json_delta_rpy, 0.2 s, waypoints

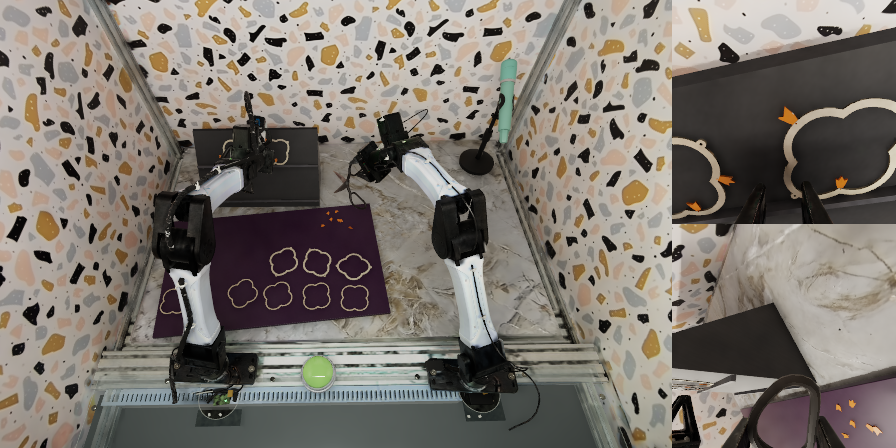R 541 -32 142, 39 58 -71, -46 -54 -70, 39. L 571 254 163, 81 3 -58, -7 -99 -15, 20. Camera -199 -11 928, 56 4 -82, 3 -100 -2

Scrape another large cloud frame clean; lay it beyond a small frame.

{"right": {"rotation": {"roll": 0.0, "pitch": -0.1, "yaw": 0.0}, "grip": 0.00}, "left": {"position": {"x": 1.8, "y": -0.8, "z": 3.0}, "rotation": {"roll": 0.1, "pitch": -0.4, "yaw": -0.2}}}
